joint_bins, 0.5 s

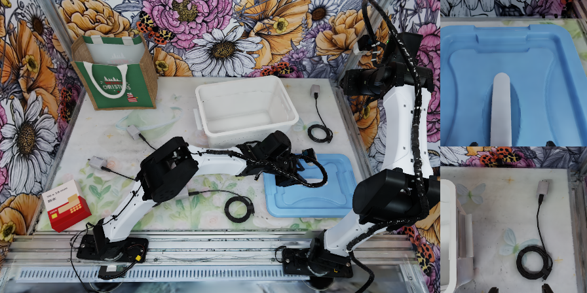R joints -13 96 107 -57 -15 -14, 437 -352 321, 72 11 -68, 14 -99 -1, 28. L joints -59 133 97 3 25 15, 250 -266 85, 2 -86 -52, -100 -3 1, 46. Camera -162 -7 844, 55 2 -83, 6 -100 2

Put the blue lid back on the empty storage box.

128 128 128 128 128 128 77 128 128 129 126 128 127 122
